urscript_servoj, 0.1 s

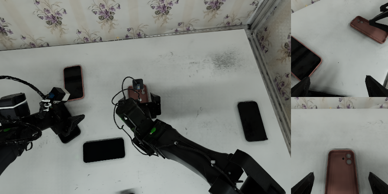R joints 41 121 76 1 32 28, 448 -23 70, 81 1 -58, 0 -100 -2, 92. L joints 3 108 63 -9 41 37, 434 209 79, 47 -64 -61, -78 -63 7, 92. Camera 174 -15 761, 37 -5 -93, -13 -99 0
servoj([0.7142, 2.1138, 1.3203, 0.0183, 0.5542, 0.4861]) # right
rq_move(3) # right
servoj([0.0464, 1.8929, 1.1075, -0.1610, 0.7179, 0.6518]) # left
rq_move(2) # left

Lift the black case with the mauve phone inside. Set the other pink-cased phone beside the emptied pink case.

servoj([0.6959, 2.0128, 1.2636, -0.0443, 0.5539, 0.4692]) # right
rq_move(1) # right
servoj([-0.0432, 1.8172, 1.0015, 0.1203, 0.3466, 0.2718]) # left
rq_move(0) # left
